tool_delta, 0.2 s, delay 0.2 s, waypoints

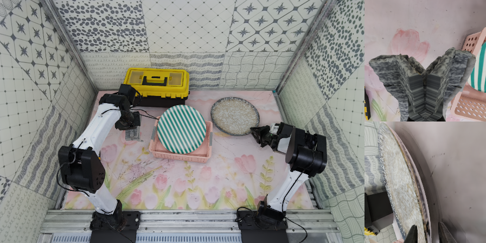R 374 912 554, -43 53 73, 29 85 -45, 26. L -234 761 486, -4 97 22, 99 0 15, 10. Camera 933, -1 83 56, 100 1 0

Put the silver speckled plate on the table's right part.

R533504451486521489506 L501501500500499501490
